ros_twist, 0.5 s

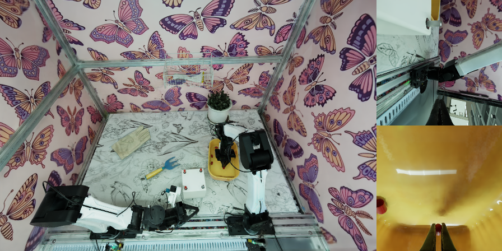R 290 -230 31, -36 1 -93, -3 -100 1, 8. L 40 -60 143, 26 -93 -25, 6 -24 97, 0. Camera -134 -38 874, 65 0 -76, -2 -100 -2

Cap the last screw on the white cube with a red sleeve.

right_twist: {linear: {x: -0.044, y: 0.024, z: 0.083}, angular: {x: 0.22, y: -0.59, z: 0.18}}
right_gripper: {position: 0.005}
left_twist: {linear: {x: 0.001, y: 0.001, z: 0.001}, angular: {x: 0.01, y: 0.00, z: -0.01}}
left_gripper: {position: 0.000}
